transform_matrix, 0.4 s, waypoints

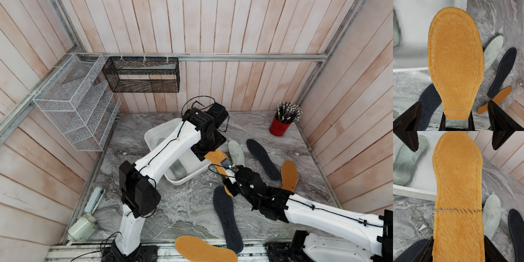R 271 -79 136, 77 31 -55, 54 -79 30, 57. L 340 -5 198, 21 -21 -96, 55 -78 29, 82. Camera -51 61 801, 63 -1 -77, -2 -100 0
right matrix: 0.341 0.536 0.772 0.271 0.528 -0.789 0.314 -0.079 0.777 0.301 -0.552 0.136; gripper: 0.057
left matrix: 0.809 0.549 0.210 0.340 0.586 -0.783 -0.208 -0.005 0.051 0.291 -0.955 0.198; gripper: 0.082

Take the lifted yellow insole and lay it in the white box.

right matrix: 0.343 0.535 0.772 0.271 0.528 -0.790 0.313 -0.079 0.777 0.301 -0.553 0.136; gripper: 0.016
left matrix: 0.846 0.523 0.103 0.333 0.530 -0.806 -0.265 -0.031 -0.056 0.279 -0.959 0.151; gripper: 0.095
